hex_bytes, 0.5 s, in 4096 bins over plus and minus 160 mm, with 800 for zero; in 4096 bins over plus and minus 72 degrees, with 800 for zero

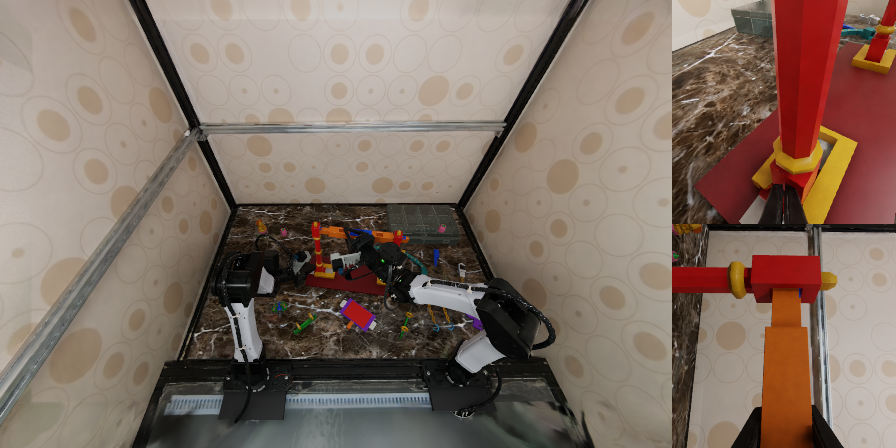R 39 622 484, -60 0 80, 0 -100 0, 26. L -89 856 494, 84 31 44, 45 2 -89, 0. Camera 897, 0 76 65, 100 0 0

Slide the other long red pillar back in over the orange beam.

800800800800800800DB6830859885800800800FFF
